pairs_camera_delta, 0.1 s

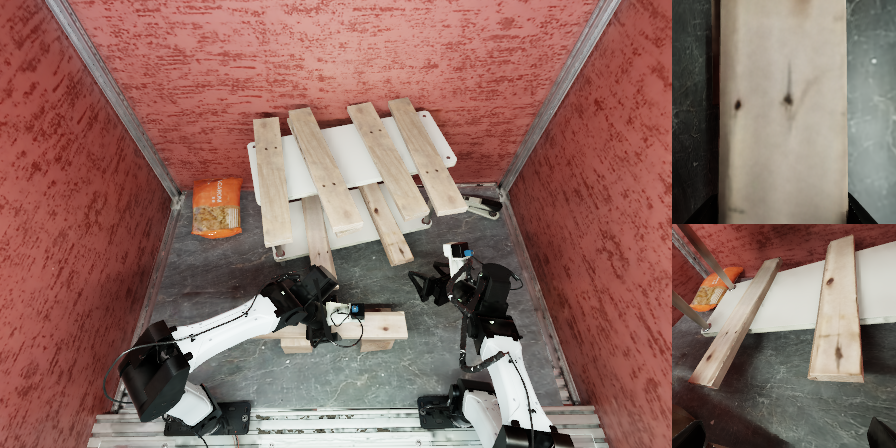R 224 118 897, -59 -39 71, 80 -17 57, 91. L 2 253 904, 50 44 74, 0 86 -51, 64. Camera 1005, -2 -56 -83

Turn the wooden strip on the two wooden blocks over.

R: position x=-23 y=+0 z=-11 rotation rx=-7.1 ry=-8.3 rz=+2.2 grip=+1 | L: position x=-6 y=-20 z=-24 rotation rx=+13.2 ry=+8.8 rz=+1.1 grip=-17
